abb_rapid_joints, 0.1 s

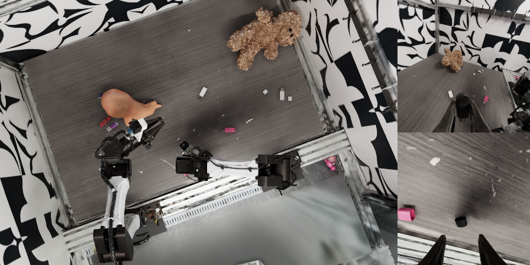R joints 68 102 67 -56 0 45, 111 -19 41, -1 -1 -100, 40 -92 0, 41. L joints -14 79 42 30 59 -2, 307 70 249, 26 -96 -9, -95 -27 17, 17. Camera 172 -28 1389, 5 -1 -100, -34 -94 0
T_ROB_R: MoveAbsJ [68.3,101.9,67.1,-55.5,0.2,45.2], vmax, fine, tool0;
T_ROB_R: g_MoveTo 41.2;
T_ROB_L: MoveAbsJ [-14.3,79.3,41.9,30.4,59.1,-2.4], vmax, fine, tool0;
T_ROB_L: g_MoveTo 17.2;

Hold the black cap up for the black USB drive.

T_ROB_R: MoveAbsJ [68.3,102.6,66.7,-54.3,0.3,35.1], vmax, fine, tool0;
T_ROB_R: g_MoveTo 41.0;
T_ROB_L: MoveAbsJ [-14.4,79.5,42.4,30.5,58.8,-2.3], vmax, fine, tool0;
T_ROB_L: g_MoveTo 10.3;
